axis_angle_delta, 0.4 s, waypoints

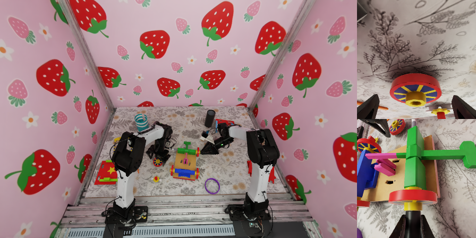R 317 -110 51, -18 80 -57, 88 -12 -45, 19. L 271 173 34, -26 15 -95, -50 -87 0, 90. Camera -132 66 863, 67 -2 -74, -2 -100 1

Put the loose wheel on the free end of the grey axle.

right position: 0.1 -0.2 0.0; rotation: -0.57 -0.08 -0.82 0.3; gripper: 0.0
left position: 0.4 -0.2 -1.4; rotation: -0.72 -0.69 -0.01 1.4; gripper: 9.1
